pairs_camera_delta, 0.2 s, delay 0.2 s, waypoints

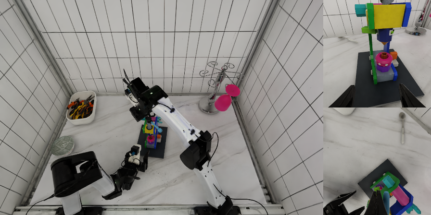R -109 32 834, -31 30 90, 74 -52 43, 0. L -101 222 873, 29 -58 76, 95 22 -20, 63. Camera 893, -1 -65 -76

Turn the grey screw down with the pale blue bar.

R: position x=+12 y=-8 z=+9 rotation rx=+0.0 ry=+1.2 rz=+1.6 | L: position x=+0 y=+0 z=-1 rotation rx=+0.6 ry=+0.0 rz=-0.6 grip=+1
